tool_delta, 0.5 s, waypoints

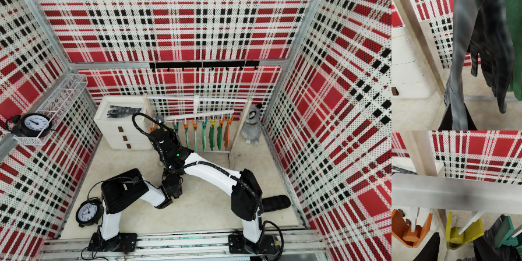R -150 578 515, -24 28 93, 97 -2 25, 41. L -120 746 479, -16 -1 99, 97 20 16, 5. Camera 885, 0 75 67, 100 0 0

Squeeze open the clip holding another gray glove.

R514515487493505503502 L511500436478500514495
